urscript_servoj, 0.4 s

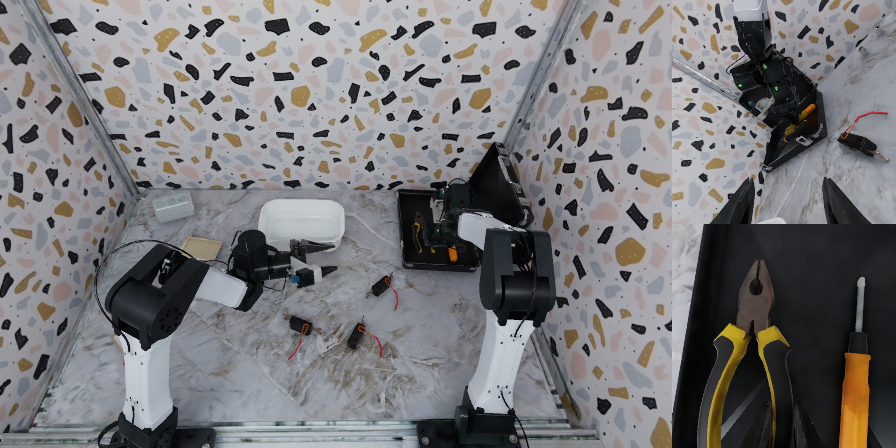R joints -4 117 80 -22 -4 -3, 494 -326 57, 51 3 -86, 2 -100 -2, 14. L joints -28 116 51 61 52 57, 355 -33 158, 19 -98 -3, -59 -9 -80, 51. Camera -145 -12 855, 66 -4 -75, -3 -100 3
servoj([-0.0662, 2.0441, 1.3925, -0.3854, -0.0690, -0.0545]) # right
rq_move(218) # right
servoj([-0.4934, 2.0295, 0.8836, 1.0693, 0.9085, 1.0007]) # left
rq_move(118) # left

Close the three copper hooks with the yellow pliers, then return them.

servoj([-0.0689, 2.0903, 1.3494, -0.2400, -0.0430, -0.0617]) # right
rq_move(255) # right
servoj([-0.4916, 2.0492, 0.8952, 1.0680, 0.9286, 0.9906]) # left
rq_move(119) # left
